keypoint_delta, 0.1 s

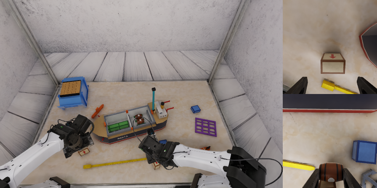R 58 810 321, -13 88 46, 96 -1 29, 41. L -310 775 332, -15 96 23, 86 1 51, 80. Camera 865, 0 75 66, 100 1 0

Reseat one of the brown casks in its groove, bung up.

R497492502504496506485498500 L500500500504500502496500497
